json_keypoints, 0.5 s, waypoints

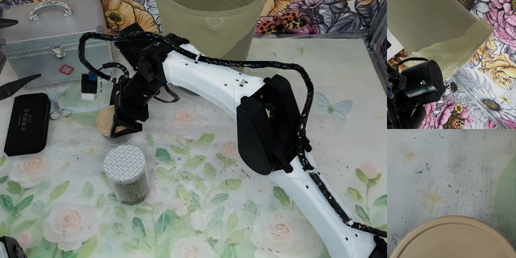R 354 175 82, -11 62 -78, 99 14 -2, 82. L 348 303 291, 68 -68 -28, 62 33 71, 94. Camera -120 -3 704, 58 -1 -81, 0 -100 1
{"right": {"points": [367.0, 100.5, 175.9, 303.8, 167.4, 83.6, 404.5, 182.0, 81.4]}, "left": {"points": [266.8, 385.1, 324.8, 383.6, 322.1, 331.8, 312.3, 284.8, 250.5]}}

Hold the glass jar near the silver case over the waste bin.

{"right": {"points": [369.7, 55.9, 226.9, 340.7, 152.6, 150.5, 421.1, 147.5, 156.1]}, "left": {"points": [266.8, 385.2, 324.7, 383.6, 322.2, 331.7, 312.3, 284.7, 250.5]}}
